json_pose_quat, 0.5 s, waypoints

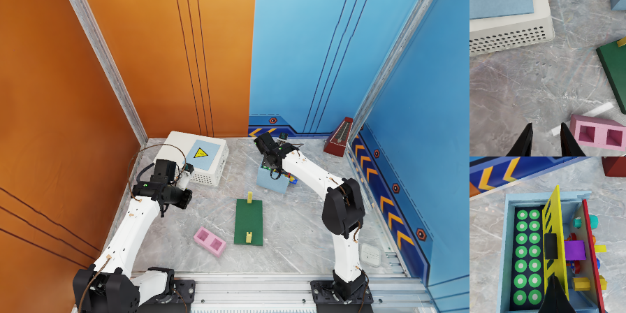R 465 -121 162, 59 -27 -76, -39 -92 2, 0. L 280 248 180, 44 -21 -88, -42 -91 1, 31. Camera -127 61 900, 64 0 -77, 0 -100 0
{"right": {"position": [0.465, -0.121, 0.162], "rotation": [0.078, 0.920, -0.185, 0.336], "gripper": 0.000}, "left": {"position": [0.280, 0.248, 0.180], "rotation": [0.056, 0.947, -0.205, 0.243], "gripper": 0.031}}

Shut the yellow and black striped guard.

{"right": {"position": [0.456, -0.142, 0.119], "rotation": [0.056, 0.949, -0.179, 0.252]}, "left": {"rotation": [0.056, 0.947, -0.205, 0.242], "gripper": 0.032}}
